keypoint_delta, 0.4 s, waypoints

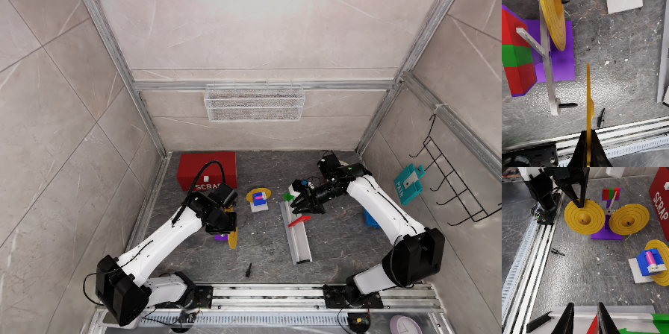R 155 659 356, -76 63 -14, -9 11 99, 24. L -85 730 310, 21 97 13, 98 -21 -4, 3. Camera 901, 0 77 64, 100 0 0

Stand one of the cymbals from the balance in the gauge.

R500500500501500495500501504 L501494501501499503510498502
